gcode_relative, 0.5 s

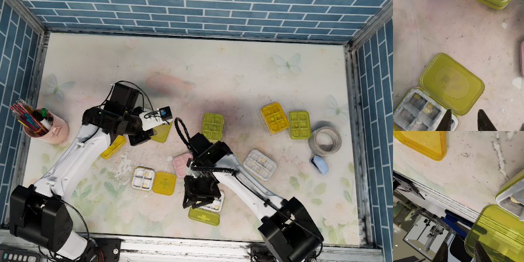R 152 -9 82, -62 42 -67, -4 -86 -50, 26. L 377 123 85, 13 -40 -91, -94 -34 1, 26. Camera 174 -27 948, 23 1 -97, 5 -100 0

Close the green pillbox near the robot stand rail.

T1 G91 G1 X-5.6 Y-3.9 Z24.3 A-6.7 B-9.2 C-4.6 S24.3
T2 G91 G1 X7.8 Y5.8 Z1.8 A15.7 B3.2 C-3.0 S26.4
